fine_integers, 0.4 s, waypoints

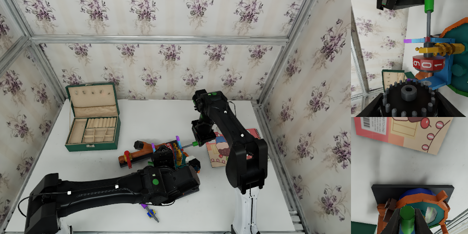R 368 -177 139, -4 9 -100, -94 -34 0, 18. L 260 -37 209, 90 5 -43, -42 -15 -90, 69. Camera -113 -62 867, 65 -1 -76, 0 -100 2
36841,-17662,13882,-25260,17693,1274,1766,25987,-3672,20892,-16701,13956,-10065,6879

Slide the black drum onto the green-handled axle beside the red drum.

36841,-17662,13878,-25266,17698,1262,0,26922,-3158,19273,-16706,14009,-10014,2768
